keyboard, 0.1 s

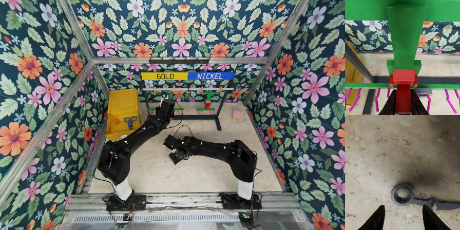R 28 831 346, -14 97 19, 78 -1 62, 52. L -41 638 585, -1 45 89, 100 0 2, 16. Camera 886, 0 77 63, 100 0 0

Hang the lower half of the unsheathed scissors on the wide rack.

R> a1 f5 L> x13
